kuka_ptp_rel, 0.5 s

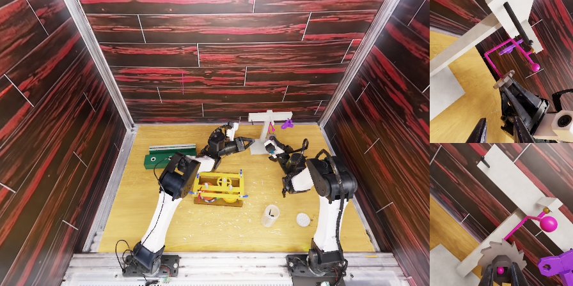R joints 8 121 43 82 -10 -43, 495 -210 146, 95 29 8, 16 -70 70, 18. L joints -30 139 90 48 40 -57, 485 -104 149, 34 -94 -2, -51 -20 84, 23. Camera -124 62 885, 63 0 -77, 0 -100 -1

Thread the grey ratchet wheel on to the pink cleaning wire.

R: PTP_REL {A1 -0.11, A2 0.69, A3 0.99, A4 -0.27, A5 -0.12, A6 0.00}
R: GRIP(0.0)
L: GRIP(23.6)
